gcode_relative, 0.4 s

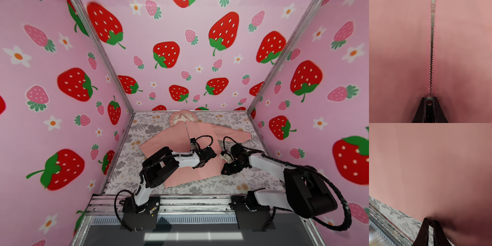R 163 -191 23, -9 47 -88, 24 -84 -48, 8. L 312 3 38, 71 16 -69, 23 -97 1, 11. Camera -52 63 799, 64 0 -77, -1 -100 0

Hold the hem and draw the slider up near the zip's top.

T1 G91 G1 X0.5 Y0.4 Z0.2 A-0.2 B-0.4 C0.0 S6.8
T2 G91 G1 X38.4 Y8.0 Z0.3 A0.0 B-0.9 C0.1 S0.0
